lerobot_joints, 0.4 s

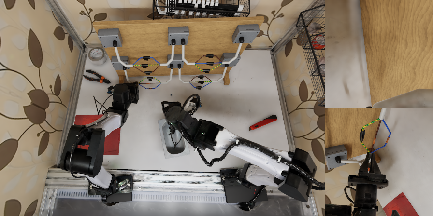R joints 56 89 66 -14 22 109, 301 34 203, 71 40 -58, -54 -23 -81, 27. L joints -15 106 49 27 4 -97, 467 169 87, 82 -30 -50, 52 -2 86, 10. Camera 66 55 886, 32 -1 -95, -6 -100 -1
{"right_j1.pos": 56.1, "right_j2.pos": 89.3, "right_j3.pos": 65.5, "right_j4.pos": -14.0, "right_j5.pos": 21.9, "right_j6.pos": 109.2, "right_grip.pos": 29, "left_j1.pos": -14.9, "left_j2.pos": 106.4, "left_j3.pos": 48.6, "left_j4.pos": 27.3, "left_j5.pos": 4.3, "left_j6.pos": -96.6, "left_grip.pos": 10}

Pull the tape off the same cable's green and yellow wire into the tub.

{"right_j1.pos": 49.2, "right_j2.pos": 113.2, "right_j3.pos": 81.1, "right_j4.pos": 1.2, "right_j5.pos": 24.0, "right_j6.pos": 114.1, "right_grip.pos": 29, "left_j1.pos": -14.9, "left_j2.pos": 106.4, "left_j3.pos": 48.6, "left_j4.pos": 27.3, "left_j5.pos": 4.3, "left_j6.pos": -96.6, "left_grip.pos": 0}
